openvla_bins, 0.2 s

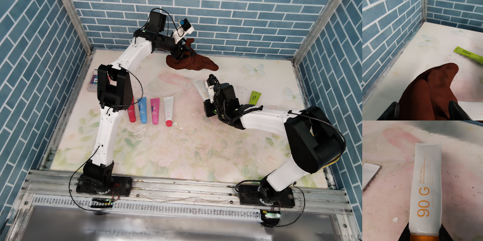R 119 -78 909, -29 -28 92, 93 -31 20, 28. L 40 -311 919, 86 3 51, 28 81 -51, 55. Camera 830, 2 -51 -86

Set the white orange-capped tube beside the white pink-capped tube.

124 130 128 129 130 131 25 128 128 128 128 128 128 86
